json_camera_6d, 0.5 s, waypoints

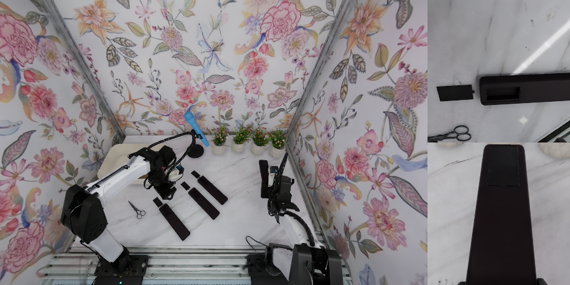R 268 206 852, 3 -17 99, 100 3 -2, 47. L -223 227 787, 5 72 69, 70 47 -54, 82. Camera 870, 0 -68 -73
{"right": {"position": [0.268, 0.206, 0.852], "rotation": [0.028, -0.985, -0.170, 0.999, 0.032, -0.022], "gripper": 0.047}, "left": {"position": [-0.223, 0.227, 0.787], "rotation": [0.715, -0.506, 0.482, 0.698, 0.472, -0.539], "gripper": 0.082}}

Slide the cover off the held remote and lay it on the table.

{"right": {"position": [0.085, 0.259, 0.791], "rotation": [-0.261, -0.926, -0.274, 0.878, -0.346, 0.332], "gripper": 0.001}, "left": {"position": [-0.223, 0.227, 0.787], "rotation": [0.715, -0.507, 0.481, 0.698, 0.472, -0.539], "gripper": 0.082}}
